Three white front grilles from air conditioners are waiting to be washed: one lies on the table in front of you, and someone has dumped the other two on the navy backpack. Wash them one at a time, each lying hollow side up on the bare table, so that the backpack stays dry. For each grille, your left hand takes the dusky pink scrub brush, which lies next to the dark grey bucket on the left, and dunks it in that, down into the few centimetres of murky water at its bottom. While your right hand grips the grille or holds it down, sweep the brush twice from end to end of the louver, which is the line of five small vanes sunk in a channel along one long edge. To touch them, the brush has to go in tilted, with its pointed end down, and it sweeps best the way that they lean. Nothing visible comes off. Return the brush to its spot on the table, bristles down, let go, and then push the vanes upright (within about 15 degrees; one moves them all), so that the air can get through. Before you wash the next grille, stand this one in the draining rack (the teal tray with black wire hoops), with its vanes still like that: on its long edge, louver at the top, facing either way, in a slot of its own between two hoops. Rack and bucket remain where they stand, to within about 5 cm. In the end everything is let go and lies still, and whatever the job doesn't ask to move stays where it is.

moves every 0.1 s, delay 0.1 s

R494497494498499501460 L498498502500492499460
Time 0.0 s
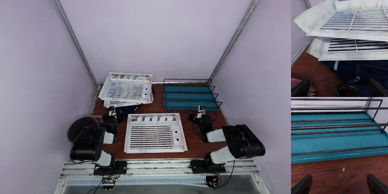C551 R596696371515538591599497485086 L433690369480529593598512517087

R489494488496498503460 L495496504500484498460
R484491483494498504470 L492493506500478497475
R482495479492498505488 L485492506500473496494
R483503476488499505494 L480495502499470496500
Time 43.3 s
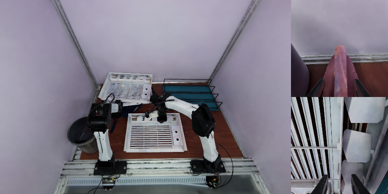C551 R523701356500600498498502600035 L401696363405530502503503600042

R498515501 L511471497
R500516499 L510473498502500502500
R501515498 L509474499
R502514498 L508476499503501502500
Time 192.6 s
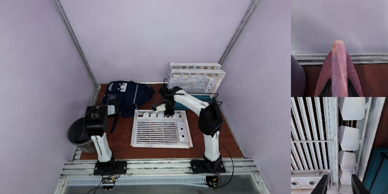C551 R536692364499600500502500600035 L397697363408538505504498600019

hold
hold
hold
hold
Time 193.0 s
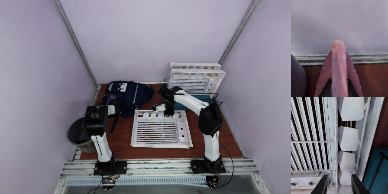C551 R535692364499600501502499600035 L397697362407538504504499600019

hold
L501504501
L502507502
L502508502501500499490
L503508503
L504507505503501498490
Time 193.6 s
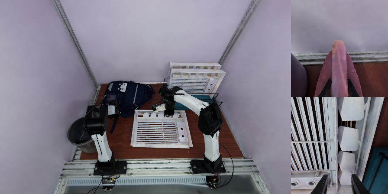C551 R535692364499600501502500600035 L397699362407538503504502600019

L505508506504501498490
L505507505504501498490
L505506504503501498490
L504504504503501498490
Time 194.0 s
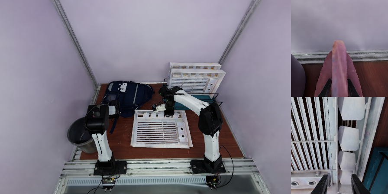C551 R536692364499600500502500600035 L397700362407538503504502600019

L504504503503501498490
L504504503503501498490
L504504503503501498490
L503504502502500498490
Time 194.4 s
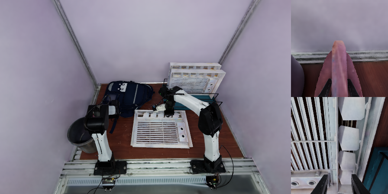C551 R536692364499600500502500600035 L397700363407538504504500600019

L503503501
L503503501
L502503501
L502502501
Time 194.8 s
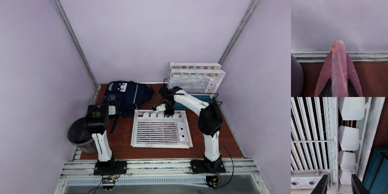C551 R536692364499600500502500600035 L397701363407538504503498600019

L502502501
L502502501
L502502501
L502502501
